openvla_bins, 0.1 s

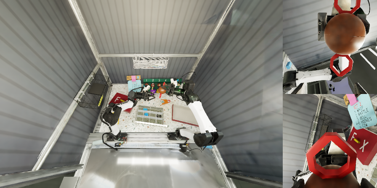R 186 -44 676, -88 -22 42, 32 36 87, 66. L 107 19 700, 95 1 -30, -27 -40 -88, 62. Camera 897, -2 -61 -79

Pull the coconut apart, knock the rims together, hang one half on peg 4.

128 128 128 128 128 128 69 128 128 128 128 128 128 169
